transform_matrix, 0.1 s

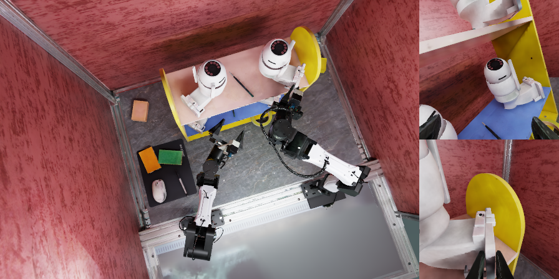R 394 -150 466, 77 -64 0, -64 -77 4, 10. L 354 69 305, 68 -72 15, -62 -67 -40, 91. Camera 186 209 1328, 14 -4 -99, -29 -96 0
right matrix: 0.022 -0.641 0.767 0.394 0.033 -0.766 -0.642 -0.150 0.999 0.040 0.005 0.466; gripper: 0.010
left matrix: -0.386 -0.621 0.682 0.354 -0.179 -0.675 -0.716 0.069 0.905 -0.398 0.149 0.305; gripper: 0.091

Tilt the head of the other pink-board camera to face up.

right matrix: 0.009 -0.641 0.767 0.393 0.014 -0.767 -0.641 -0.151 1.000 0.016 0.002 0.456; gripper: 0.000
